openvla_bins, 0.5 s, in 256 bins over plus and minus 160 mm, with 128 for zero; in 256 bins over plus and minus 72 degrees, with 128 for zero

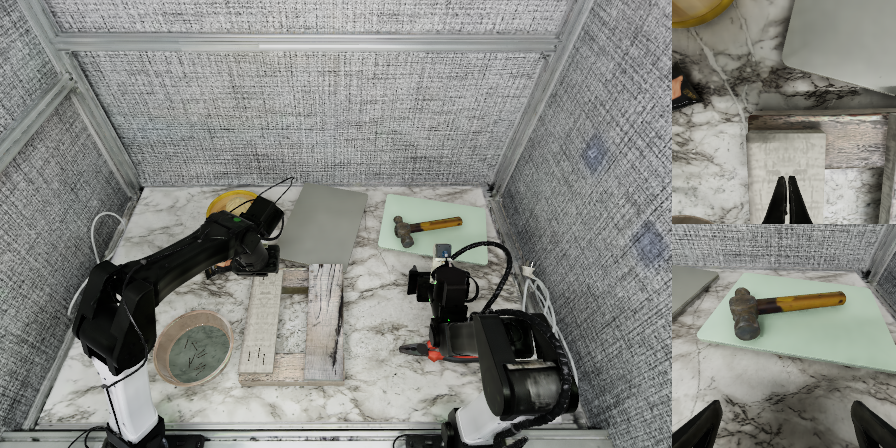R 244 117 943, 7 -42 90, 100 1 -7, 92. L -176 111 924, 3 39 92, 100 -1 -3, 0. Camera 872, 0 -64 -77

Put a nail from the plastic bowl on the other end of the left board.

128 128 128 128 128 128 255 128 133 135 129 128 128 0
